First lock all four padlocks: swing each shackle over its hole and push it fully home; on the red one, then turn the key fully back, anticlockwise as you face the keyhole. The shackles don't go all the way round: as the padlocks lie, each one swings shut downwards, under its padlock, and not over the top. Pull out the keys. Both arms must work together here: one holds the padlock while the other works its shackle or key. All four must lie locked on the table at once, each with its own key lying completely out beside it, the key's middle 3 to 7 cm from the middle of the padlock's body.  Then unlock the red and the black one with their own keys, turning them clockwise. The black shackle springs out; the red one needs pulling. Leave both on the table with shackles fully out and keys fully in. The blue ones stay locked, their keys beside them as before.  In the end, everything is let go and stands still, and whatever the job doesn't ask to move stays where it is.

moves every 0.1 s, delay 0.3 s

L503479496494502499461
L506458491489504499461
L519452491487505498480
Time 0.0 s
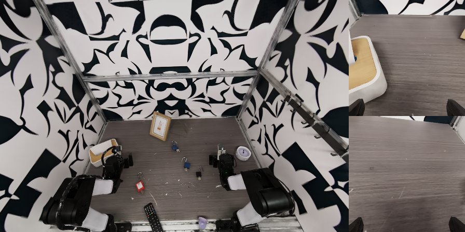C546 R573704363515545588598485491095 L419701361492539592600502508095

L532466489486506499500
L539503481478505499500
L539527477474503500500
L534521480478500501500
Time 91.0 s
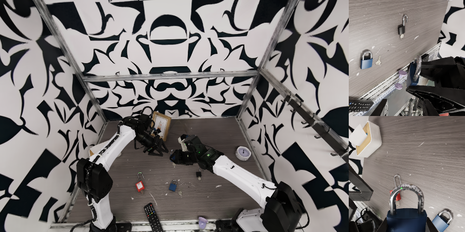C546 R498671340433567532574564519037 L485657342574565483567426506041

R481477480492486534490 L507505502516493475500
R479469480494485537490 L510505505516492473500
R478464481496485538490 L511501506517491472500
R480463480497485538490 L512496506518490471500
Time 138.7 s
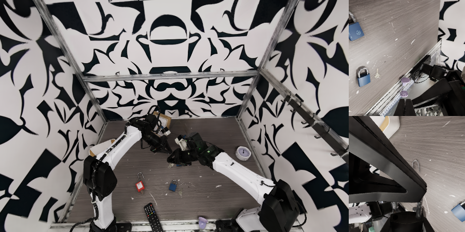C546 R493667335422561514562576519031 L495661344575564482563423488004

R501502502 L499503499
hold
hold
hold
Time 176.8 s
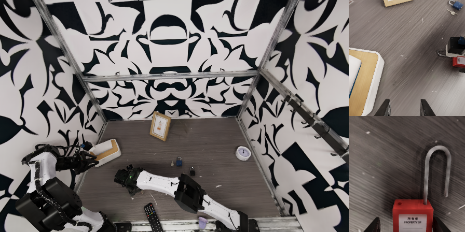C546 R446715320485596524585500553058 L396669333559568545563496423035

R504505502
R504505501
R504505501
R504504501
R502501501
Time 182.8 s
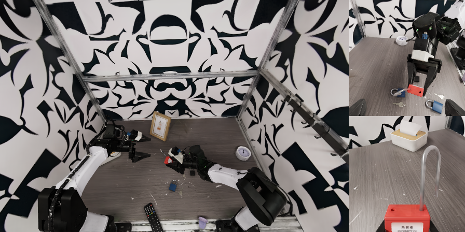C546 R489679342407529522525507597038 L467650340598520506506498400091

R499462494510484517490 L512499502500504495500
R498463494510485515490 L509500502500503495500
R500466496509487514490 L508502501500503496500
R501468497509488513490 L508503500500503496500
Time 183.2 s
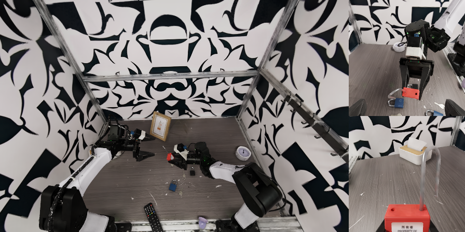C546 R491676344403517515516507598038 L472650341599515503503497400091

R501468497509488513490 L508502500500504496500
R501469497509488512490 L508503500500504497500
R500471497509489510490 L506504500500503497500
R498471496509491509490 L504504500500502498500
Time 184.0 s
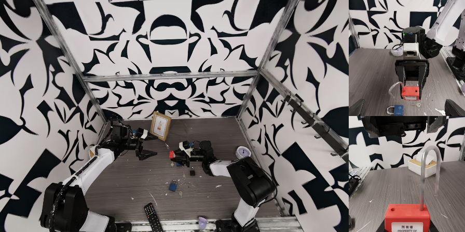C546 R494672345400503505505509600038 L475649341599512501501497400091

R497480499508496504490 L502504499
R498486499506497503490 L501504499
R499493499503498502490
R500497499
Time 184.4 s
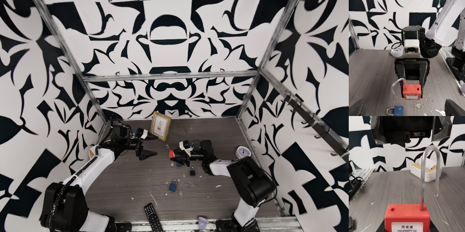C546 R493667345400499501501503600038 L475650341599511500500497400091

hold
hold
R500502502
R500502502
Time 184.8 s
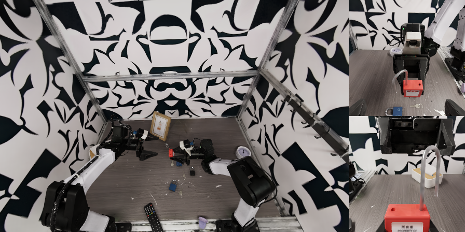C546 R493665344400497498498500600038 L475650341599510499499497400091

R500501502
R500501502
R500502502
R500502501
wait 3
R500501500498498499490 L505501501500501500500
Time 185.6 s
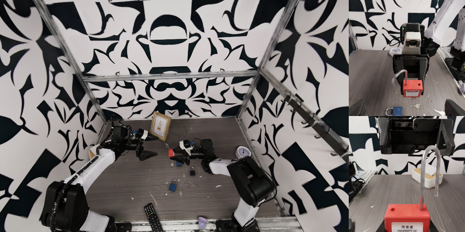C546 R493665344400497498498500600038 L475650341599510499499497400091

R501501500498495499490 L511502501500502500500
R501501500498495500490 L517501501501504501500
R501502498498496500490 L520499502502504501500
R500502496498497500490 L514496505503502501500
R500499496 L512491506504500501500
R500499496 L511489507504499501500
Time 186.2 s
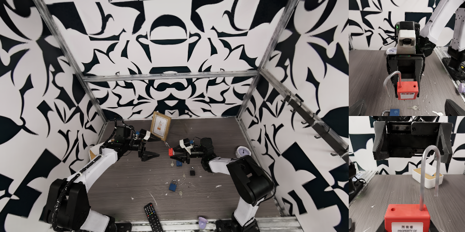C546 R493666345400498496496502600038 L479652340599510494494494400091

R500499497 L512488507504499501500
R500499497 L511490508504498500500
R500499498 L510490509504498500500
L510491509504497500500
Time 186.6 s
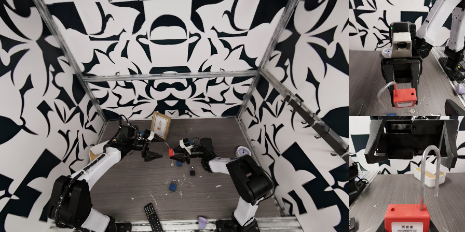C546 R493666345400498495495503600038 L483652339599511491491494401091

L510492508503497501500
L509492508504497501500
L506493508504497501500
L504493509504497500500
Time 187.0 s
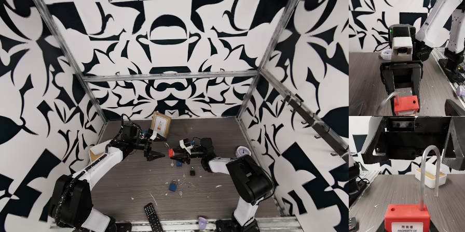C546 R493665344400497494494502600038 L485651339599510490491495401091

L502492509504497500500
L502493508504497500500
L502493507504497500500
L502494507504497500500
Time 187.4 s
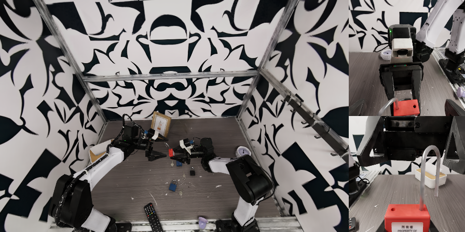C546 R493665344400497494494502600038 L487651339599511490491495401091

L501494506503498500500
L501494504
L501495503
L500498501
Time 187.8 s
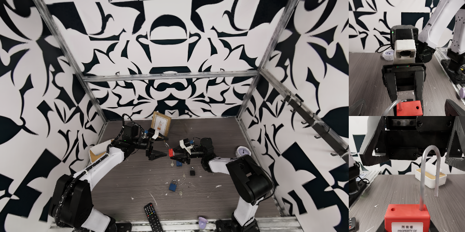C546 R493665344400497494494502600038 L487650340599511492492496400091

hold
hold
hold
L500501500500500500474
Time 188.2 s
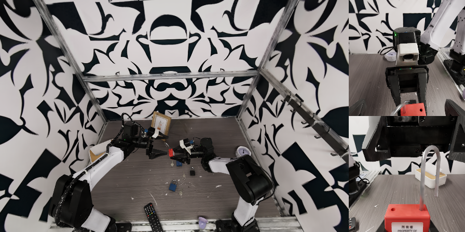C546 R493665344400497494494502600038 L487649341599511493493498400091

L500501501500500500474
L500501501500500500460
L499501501500500500473
L498501501500500500481
L497501501500500500495
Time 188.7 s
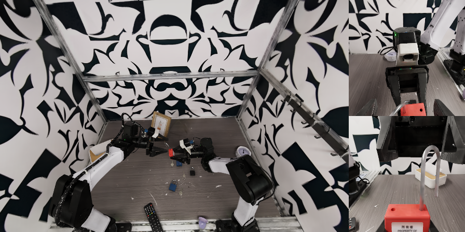C546 R493665344400497494494502600038 L487649341599511493494498400053

L496501501500500500493
L495502500500501500495
L495502499500501500494
L494502499
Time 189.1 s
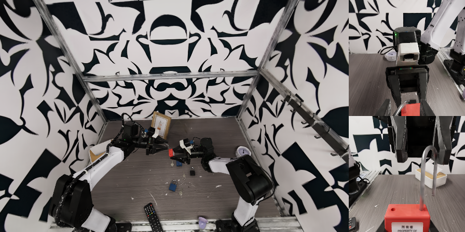C546 R493665344400497494494502600038 L487649341599511493494498400034

L494501499499501500494
L494501499
L495500499499501500488
L497500498500501499490
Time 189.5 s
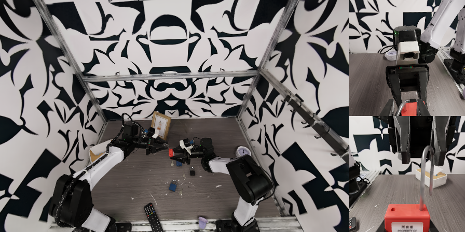C546 R493665344400497494494502600038 L487650341599512494494498400025

L497500498500501499481
L497500498500501499486
L498500498
L498500498
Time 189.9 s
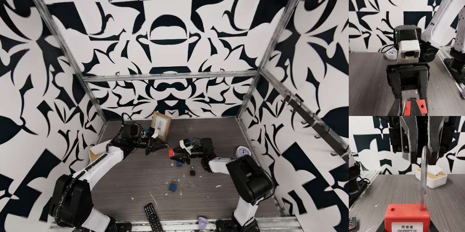C546 R493665344400497494494503600038 L486650342599512494494498400008

L498500498
L498500498
L498500498
L498500498
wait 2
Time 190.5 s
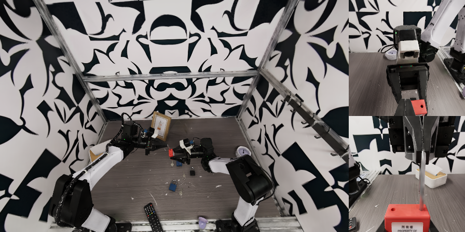C546 R493665344400497494494503600038 L486650341599512493494498400003

hold
hold
R501499501
hold
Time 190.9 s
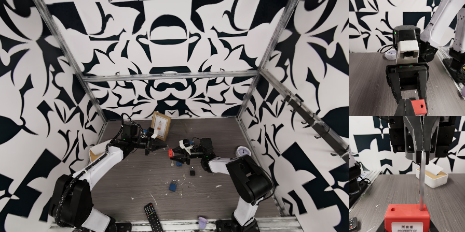C546 R493666344400497493493503600038 L486650341599512493493498400003

R501499501
R501499501
R501499501
R501499501
R501499501
R500500500497504500490 L500499502493496501498
R500500499492509500490 L500499504487492501498
R500500498488512500490 L500499505481488502498
R499498498486514499490 L500497507477485503498
R500497500485515499490 L501495509476483505498
R500499501484516498490 L501497511475482506498
R500501501483516497490 L500500511474482507498
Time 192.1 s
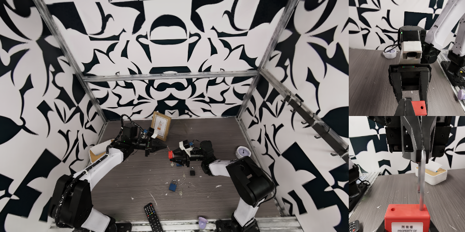C546 R493667342400498501501512599038 L486651341599511496498485401003

R500503500482516496490 L500502511473482507498
R500504500482516495490 L500503511473482509498
R501505500481516494490 L501504512472481510498
R501505501481516493490 L501505512473482511498
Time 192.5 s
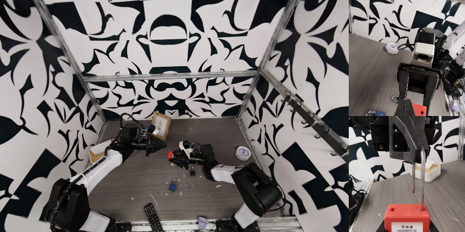C546 R493666341401500513513524596038 L487650342599515504509468406003

R500507499481515492490 L500508510472482512498
R500508498481514491490 L500510509473482513498
R501510498481514490490 L500512509473483513498
R501511498481514489490 L500513509473483514498
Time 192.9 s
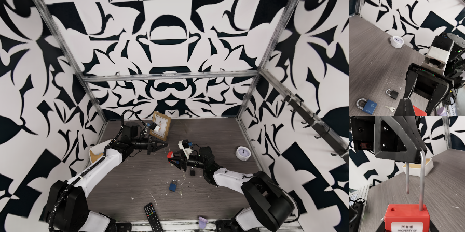C546 R493666341404507527527538589038 L488649344597523512522449417003

R501512498480513487490 L500515509472484514498
R501513497480513486490 L500516508472485515498
R501513495480512486490 L500516507472486516498
R502513493480511485490 L501517504473487516498
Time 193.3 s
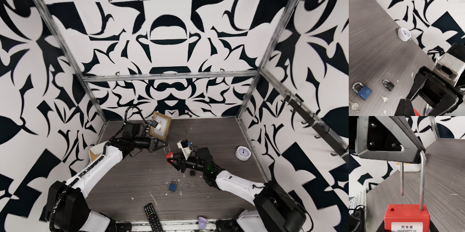C546 R492666339408517536540549578038 L489650346592535516536435433003

R503513492479511485490 L500518502473488517498
R503511493477508486490 L501521496471490515498
R503508494474506488490 L502524491470493513498
R502508493472504491490 L502526487469495511498
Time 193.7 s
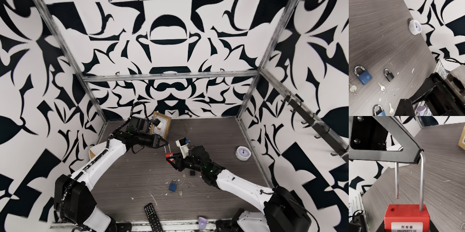C546 R492667340417534543555556561038 L490652350585551515552427456003

R500508493471503493490 L502528485468497511498
R500507493472503495490 L502525483470499510498
R501504494475503496490 L503521481473501508498
R501501494481503497490 L503514481479502507498
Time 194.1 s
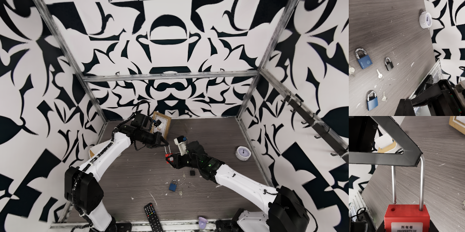C546 R492667339422549539563562548038 L490656351580559508559423476003

R501500495485503497490 L503511482484502506498
R502499497490503498490 L503507484489503506498
R502500499493503497490 L503506485492503506498
R502500501495503497490 L504506487494503506498
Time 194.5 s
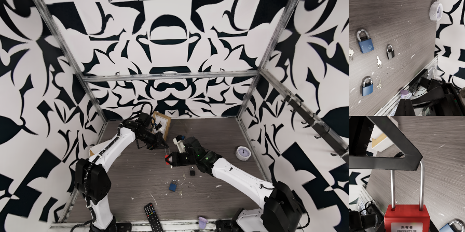C546 R492669338424559529566567535038 L490660352578563496563422495003

R502501501496503496490 L504506487495503506498
R502502502496504496490 L504507487495503506498
R502502502497504496490 L504506488496503506498
R501502503498504496490 L503505489497503506498
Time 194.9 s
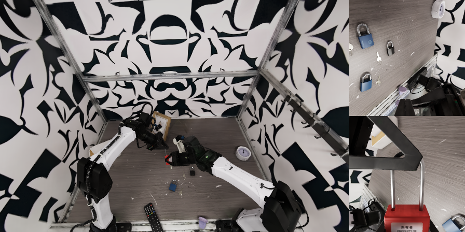C546 R492669337425561526566568532038 L490661351577564494564423499003

R500500504500503497490 L502503491498502505498
R500499505501503498490 L502501493499502503498
L499499498500500502498
R500499504 L499499498500500500498
